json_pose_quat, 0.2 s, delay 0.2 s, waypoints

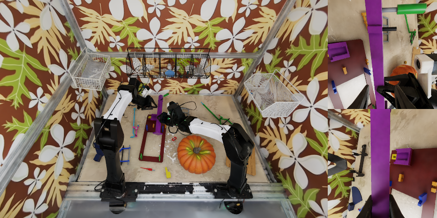R 387 92 157, 52 63 -57, 10 -71 -70, 22. L 432 131 214, 14 -68 -72, -21 -73 65, 37. Camera -118 66 881, 63 0 -78, 0 -100 0
{"right": {"position": [0.387, 0.092, 0.157], "rotation": [0.376, -0.886, 0.057, -0.267], "gripper": 0.022}, "left": {"position": [0.432, 0.131, 0.214], "rotation": [0.358, 0.925, -0.073, 0.105], "gripper": 0.037}}

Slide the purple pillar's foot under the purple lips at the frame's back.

{"right": {"position": [0.393, 0.100, 0.177], "rotation": [0.399, -0.870, 0.056, -0.283], "gripper": 0.000}, "left": {"position": [0.432, 0.130, 0.214], "rotation": [0.358, 0.925, -0.075, 0.103], "gripper": 0.038}}
